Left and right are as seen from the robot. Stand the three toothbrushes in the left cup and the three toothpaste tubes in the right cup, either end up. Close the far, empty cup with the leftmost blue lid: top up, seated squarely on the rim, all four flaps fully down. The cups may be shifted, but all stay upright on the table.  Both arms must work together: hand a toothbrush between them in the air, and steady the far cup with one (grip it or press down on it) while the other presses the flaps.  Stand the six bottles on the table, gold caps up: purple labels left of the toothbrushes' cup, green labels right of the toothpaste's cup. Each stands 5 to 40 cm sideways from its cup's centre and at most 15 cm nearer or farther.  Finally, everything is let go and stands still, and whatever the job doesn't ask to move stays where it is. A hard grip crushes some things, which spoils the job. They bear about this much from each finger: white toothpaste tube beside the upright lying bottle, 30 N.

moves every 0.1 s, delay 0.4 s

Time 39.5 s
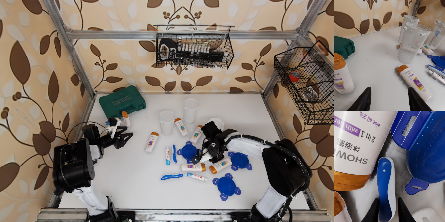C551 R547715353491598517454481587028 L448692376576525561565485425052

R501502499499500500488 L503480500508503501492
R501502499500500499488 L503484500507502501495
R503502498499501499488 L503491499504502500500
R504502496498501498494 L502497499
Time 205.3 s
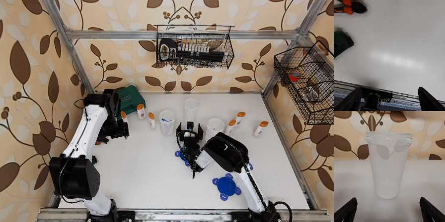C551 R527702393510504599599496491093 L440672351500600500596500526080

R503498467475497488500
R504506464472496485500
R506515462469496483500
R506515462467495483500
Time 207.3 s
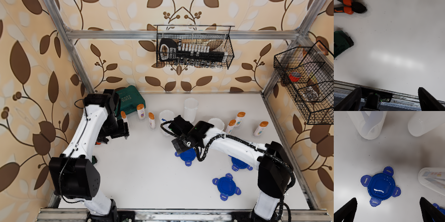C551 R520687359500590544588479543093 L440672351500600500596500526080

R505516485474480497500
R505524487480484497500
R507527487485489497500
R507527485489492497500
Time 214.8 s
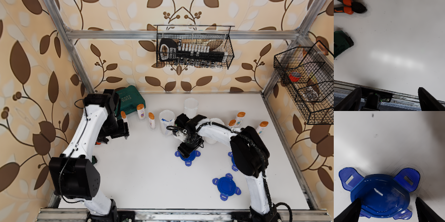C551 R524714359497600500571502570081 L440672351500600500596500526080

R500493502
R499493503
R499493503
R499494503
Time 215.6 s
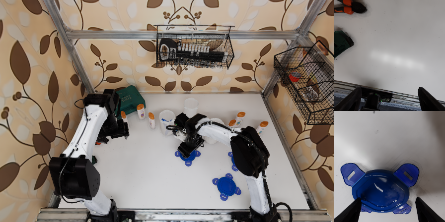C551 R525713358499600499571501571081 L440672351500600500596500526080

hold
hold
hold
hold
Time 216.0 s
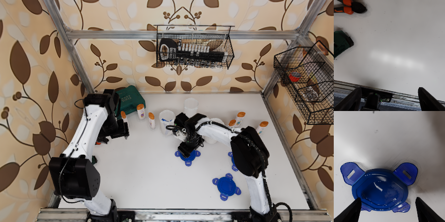C551 R525712358500600499571500571081 L440672351500600500596500526080

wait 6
R497499499500500500514
R494498498500500500514
R492499496500500500508
R493500494
R496502494
R499504496
R501505498
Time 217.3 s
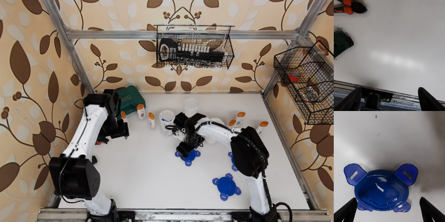C551 R524711358500600500571500571093 L440672351500600500596500526080

R502505498
R502505498
R502505498
R502505498
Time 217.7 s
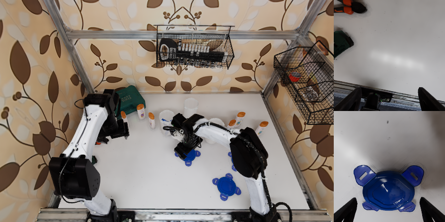C551 R522711357499600500570500571093 L440672351500600500596500526080

R502505498
R502505498
R502505498
R502505498
R502504498
R502503499
R501502499
R501502499
R501502499
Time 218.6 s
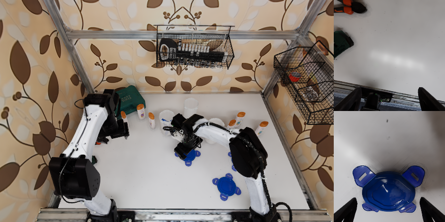C551 R522711357500600500571500571093 L440672351500600500596500526080

hold
hold
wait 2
R501504500
R501508500
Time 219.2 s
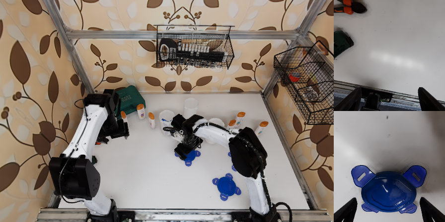C551 R522712357500600499571500571093 L440672351500600500596500526080

R501510501
R499510502
R498509504
R498508504
R498506504
R499506503
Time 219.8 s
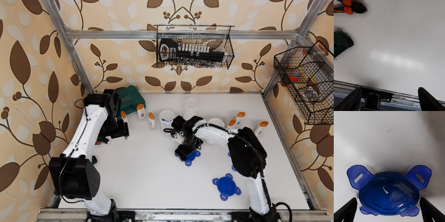C551 R523715356501600498571500571093 L441672351500600500596500526080

R499506502501500501495
R499505502501500501495
R499505502501500501492
R500505502501500501492
R500505502500500501493
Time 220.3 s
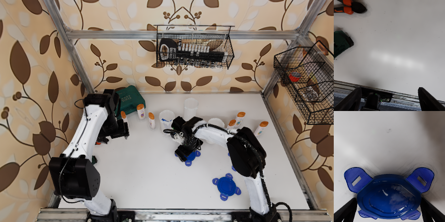C551 R523715356502600498571500571093 L441672351500600500596500526080

R500505502500500501495
R500505502500500501495
R500505501500500500506
R500505501
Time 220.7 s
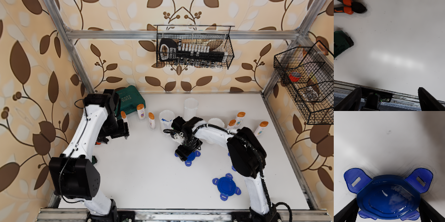C551 R523715356501600499571500571087 L441672351500600500596500526080

R500505501
R500504502
R500501502
R500498501
R500492502
R499485502
R499486502
R499486503
R498487504
R498487504
R498488504
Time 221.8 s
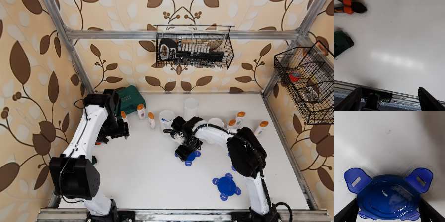C551 R523715356501600499571500571087 L441672351500600500596500526080

R497488504
R498489504
R498491503
R500494501
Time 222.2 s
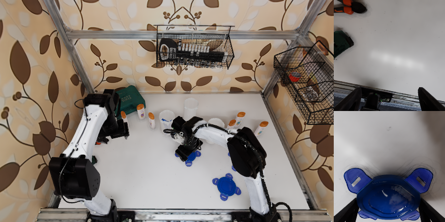C551 R523715355502600498571500571087 L441672351500600500596500526080

R500496500
R499496501
R499496501
R499496501
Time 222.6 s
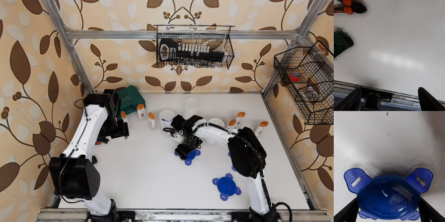C551 R522713356501600499571500571087 L441672351500600500596500526080

R499496501
R499497501
R499497501
R499497501
R499498501
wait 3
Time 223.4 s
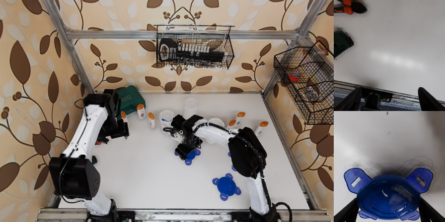C551 R522712356501600499571500571087 L441672351500600500596500526080

R502497498499500500500 L508497505508503499500
R505493495498500499500 L515493511515506498500
R504482495498501499500 L524491516522509497500
R503473496499503499500 L529487520527509496500
R505472497500511500500 L534488522530508496500
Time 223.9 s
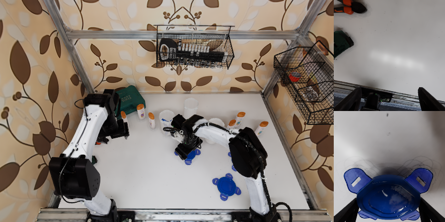C551 R522712356501600499571500571087 L441672351500600501596500526080

R510476495500519500500 L537490525531507495500
R523480487499524499500 L539491527530506495500
R532482482497526498500 L537490529531503495500
R531489481496521497500 L527489527526501496500
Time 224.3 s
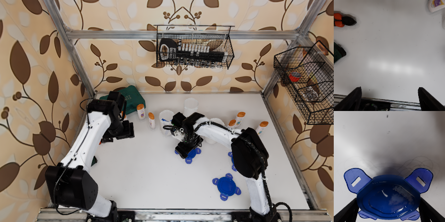C551 R522707356501600499572500570087 L448671353503598517598494516080

R533490479496520497500 L526488526525499496500
R534492478495519497500 L527486526526499495500
R536493476495518497500 L528487524525499496500
R537488477495519497500 L532487521526499495507
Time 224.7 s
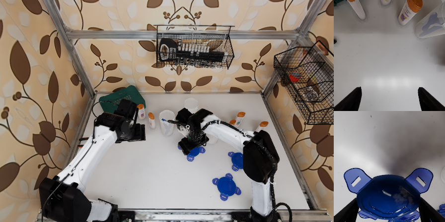C551 R527698354499600502584500554087 L461673356510592538599488503080

R537487476495519497500 L533484522527499494507
R536489476495518497500 L532484520526498494505
R538489476494518496500 L534483521526498494500
R538489476494519496500 L536482522527498493500
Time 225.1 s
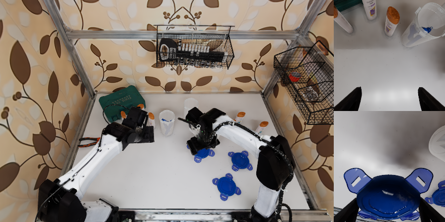C551 R537692349499600501592500538087 L471674359514584553599485497082

R535490478494517497500 L534484520526497493500
R536489479494517497500 L536488521525497493500
R536487481495517498500 L538489521526497494500
R532490484495516498500 L535488520524496493500
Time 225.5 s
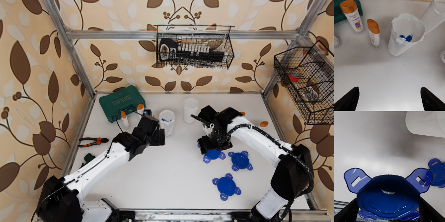C551 R548684344499600501598500521087 L482675361519573566598484489087

R533489484495516498500 L536488521525496493507
R534489485496517499500 L537486523526496493507
R531490488496516499500 L534486522525496494500
R527492488497514499500 L533489523525495495500
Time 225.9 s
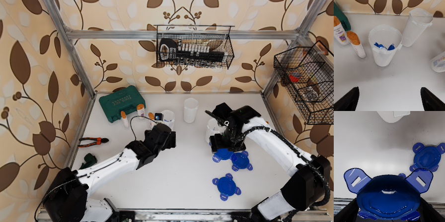C551 R558677341499600502600501503087 L495677363523559577597485483087

R523494489496513499500 L531488526526494495500
R519496491497511499500 L529488526524494496500
R513499494497508499500 L527489530524494496500
R506501496497504500500 L526484535524494494500
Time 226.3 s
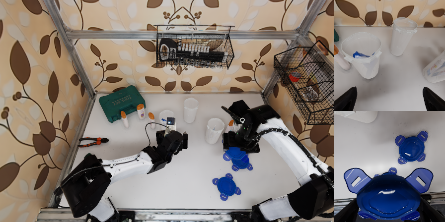C551 R569672338499600502599501486087 L507681367524545586597487480094

R502503498497502500500 L525483537524494493500
R501504499497501500500 L520490537522494494500
R500504499 L516494537520494494500
R500503499 L512496536518494495500
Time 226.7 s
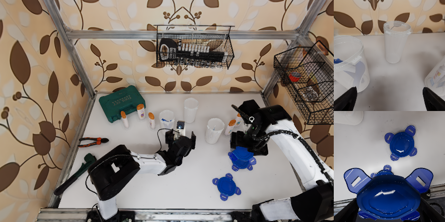C551 R574670336500600502597501476087 L516688374521532592598494480094

R500503499 L505498536516494496500
R500503500 L501498532513494496500
R500503501 L500498527512494497500
R500503501 L499496522510495497500
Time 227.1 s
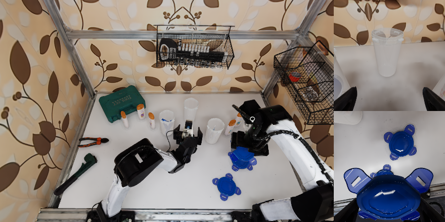C551 R575670336499600502597501475087 L525693383520517596598496481094

R500502501 L499497518509496497500
L497497515507496498500
L497497514507497498500
L496497513506497498500
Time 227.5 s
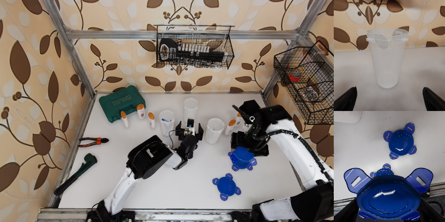C551 R575670335499600500597501475087 L527698392516509598599498484094

L496497512506497498500
L497498511505497498500
L497498511505497498500
L497498510505497498500
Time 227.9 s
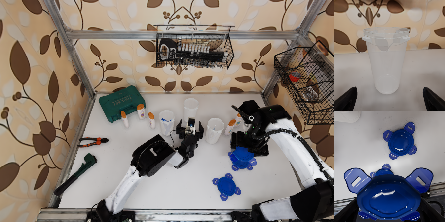C551 R575670335500600499597500475087 L528699396515505599599499485094

L496497508504498498500
L495495506504498497500
L495494505504498497500
L496493504504498497500
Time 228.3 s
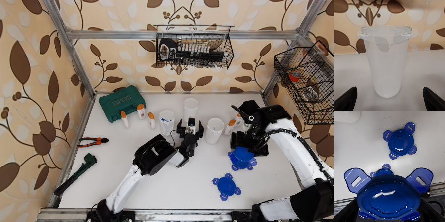C551 R575670335500600499597500475087 L528701398514503599599500486094

L496494504503498497500
L496495504503498498500
L497497503
L498498501
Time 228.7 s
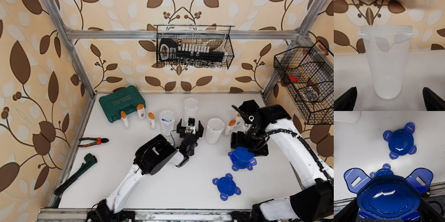C551 R575670335500600499597500475087 L528701399513502599599500487094

hold
hold
hold
hold
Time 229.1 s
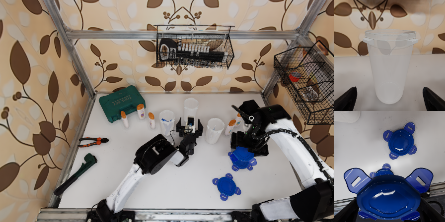C551 R575670335500600499597500475087 L527700400512499599599499488094

R500500500500500500490 L503505508499501501500
L505508516498502502500
R500500500500500500504 L506510524498502502500
L505512527497502503500
L505512527497502503500
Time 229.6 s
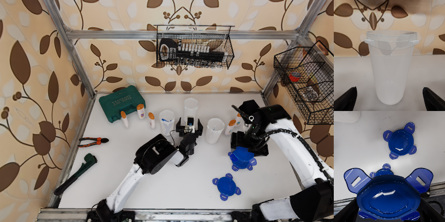C551 R575670335500600499597500475087 L527700400511498599599498489094

L506512525497502502500
L506509516498503502468
L505508508498503501468
L504507502498503501483
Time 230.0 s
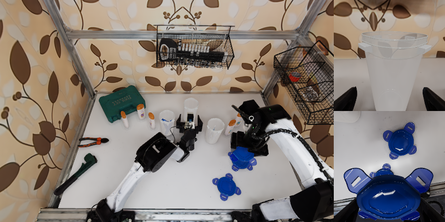C551 R575670335500600499597500475087 L527700408509497600600498490094

L504507501498502501490
L504505501499502501490
L503504500499502500490
L501498486500502499490
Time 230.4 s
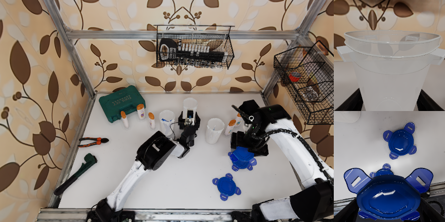C551 R575670335500600499597500475087 L527701413509497600600498491073

L499492473
L498492474
L499491468499502500490
L500490462500503499490
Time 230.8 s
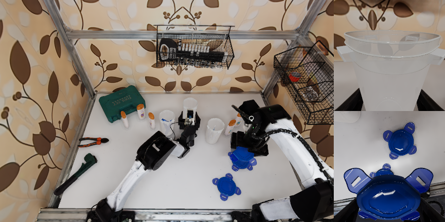C551 R575670335500600499597500475087 L527701413509497600600497491073

L499490466
L500490463
L498491461500502498490
L497491466
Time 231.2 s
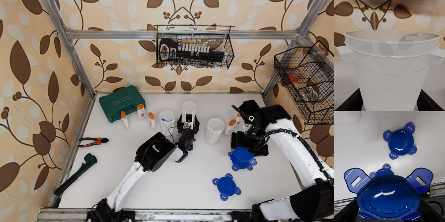C551 R575670335500600499597500475087 L525700405511496599599497489073

L498492463
L498492462499501499490
L497492466
L499493463499502499490
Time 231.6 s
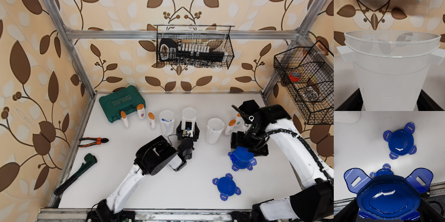C551 R575670335500600499597500475087 L525700394513497599599497487073

L499494462
L499494467
L502495464499501500490
L504496462498501500490
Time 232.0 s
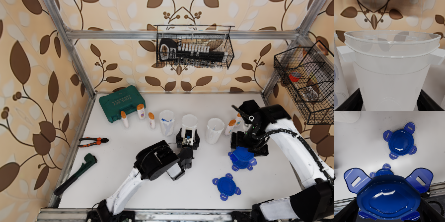C551 R575670335500600499597500475087 L524700382515497599599498485073

L502496467
L506497465498501501490
L508499463498501501490
L507499469
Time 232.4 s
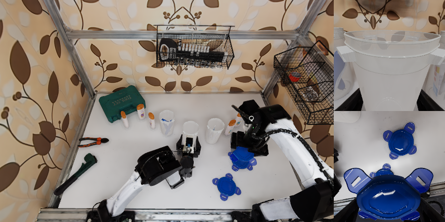C551 R575670335500600499597500475087 L525700372517497599599497483073

L512499466498502502490
L515500466498502503490
L513501471498502503490
R500500500500501499500 L519500470498503503490
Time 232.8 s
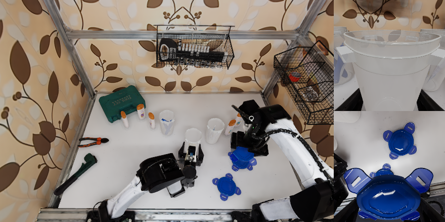C551 R575670335500600499597500475087 L528700361518498598598498482073

R500500500500502500500 L524500470498503503490
L523500474498503503490
R490500499500504500500 L528502473499504502490
R480499497500505500500 L529504475499503501490
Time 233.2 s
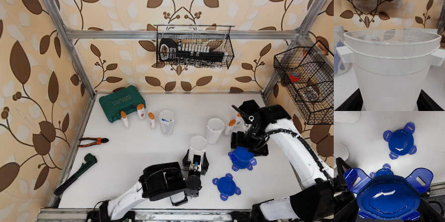C551 R575670335500600499597500475087 L532700351520498598598498480073

R480499498500505500500 L522505482
R473499497500504500500 L511513488499501503490
R467499496500504500500 L501518495498500506490
R471499496 L499517498498500505490
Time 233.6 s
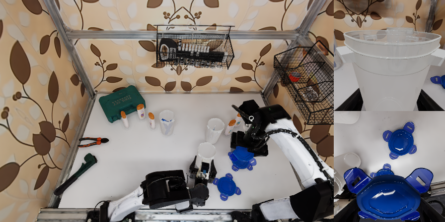C551 R574670335500600499596500473087 L541700342525499597597498475073

R469499495500502499500 L498520498498500507490
R467498495500501499500 L497524499498500509490
R471498496 L496524499498500509490
R473499496500500499500 L496524499498501510490
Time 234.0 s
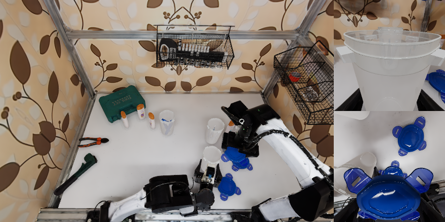C551 R564670334499600500596500472087 L545700338526498596596497474073

R477500497 L497524498498501510490
R478499498500501500500 L497524498498501510490
R482500497 L497525498498501510490
R488504500 L497525498498501511490
